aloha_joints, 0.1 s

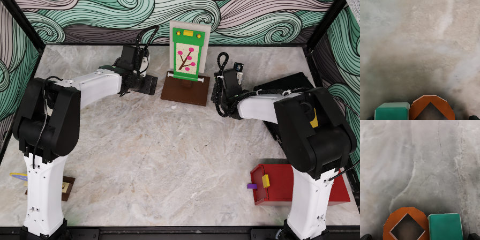R joints 21 123 69 3 25 28, 493 -200 15, 68 -20 -70, -28 -96 1, 78. L joints -19 134 94 -16 -3 -3, 536 121 15, 55 -15 -82, -26 -96 0, 79. Camera 11 -5 708, 47 -1 -88, 0 -100 1
[-0.338, 2.330, 1.646, -0.281, -0.047, -0.055, 0.83, 0.359, 2.148, 1.209, 0.046, 0.439, 0.484, 0.83]

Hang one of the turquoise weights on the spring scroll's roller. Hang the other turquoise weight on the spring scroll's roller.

[-0.327, 2.332, 1.647, -0.276, -0.036, -0.042, 0.84, 0.351, 2.154, 1.210, 0.063, 0.414, 0.469, 0.84]
